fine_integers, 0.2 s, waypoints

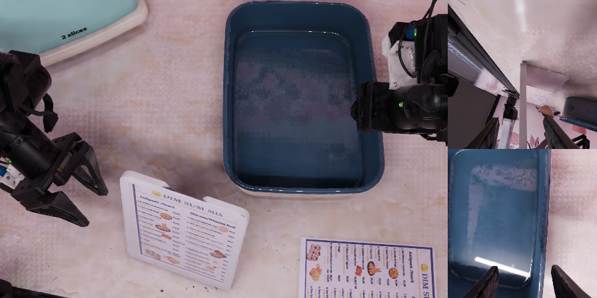R 385 -193 119, 36 23 -90, 21 -96 -17, 53. L 173 193 110, -32 -63 -71, 94 -15 -29, 48. Camera 8 -28 808, 37 7 -93, 18 -98 0
38523,-19280,11860,-28672,-2563,-5704,5335,17256,19336,10978,19491,18615,-10493,4775

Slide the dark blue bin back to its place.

41594,-19732,12832,-28579,-1962,-7323,5344,17256,19336,10978,19491,18614,-10492,4800
